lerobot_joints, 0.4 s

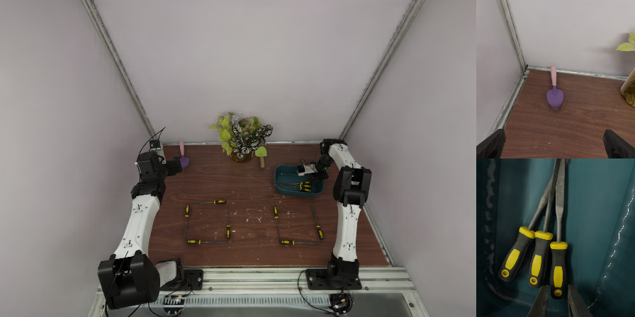R joints -8 141 124 -81 -13 -101, 447 -325 34, -11 25 -96, 99 5 -10, 21. L joints 8 71 59 -13 0 0, 400 365 275, 89 13 -44, 14 -99 1, 93. Camera -126 50 897, 65 1 -76, 0 -100 -2
{"right_j1.pos": -8.4, "right_j2.pos": 140.7, "right_j3.pos": 123.8, "right_j4.pos": -81.4, "right_j5.pos": -12.6, "right_j6.pos": -100.6, "right_grip.pos": 22, "left_j1.pos": 8.2, "left_j2.pos": 70.7, "left_j3.pos": 58.7, "left_j4.pos": -13.4, "left_j5.pos": 0.4, "left_j6.pos": 0.3, "left_grip.pos": 100}

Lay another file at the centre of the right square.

{"right_j1.pos": -8.5, "right_j2.pos": 143.1, "right_j3.pos": 123.7, "right_j4.pos": -80.7, "right_j5.pos": -12.5, "right_j6.pos": -100.7, "right_grip.pos": 22, "left_j1.pos": 8.2, "left_j2.pos": 70.7, "left_j3.pos": 58.7, "left_j4.pos": -13.4, "left_j5.pos": 0.4, "left_j6.pos": 0.3, "left_grip.pos": 100}
